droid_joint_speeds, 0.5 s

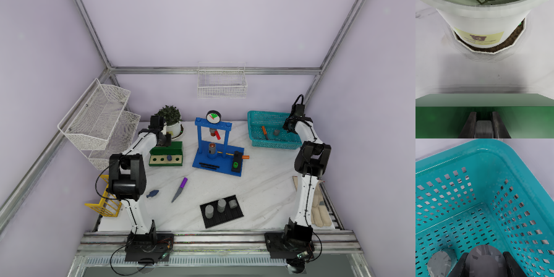R joints -12 141 127 -37 12 15, 602 -475 90, 54 -34 -77, -53 -85 1, 36. L joints -1 110 84 -33 -1 -2, 482 293 105, 52 0 -86, 1 -100 0, 16. Camera -117 57 869, 63 -1 -77, -1 -100 0

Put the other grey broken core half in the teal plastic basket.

[0.00, 0.03, -0.19, 0.21, 0.00, 0.00, 0.67, 0.00, 0.00, 0.00, 0.00, 0.00, 0.00, 0.84]
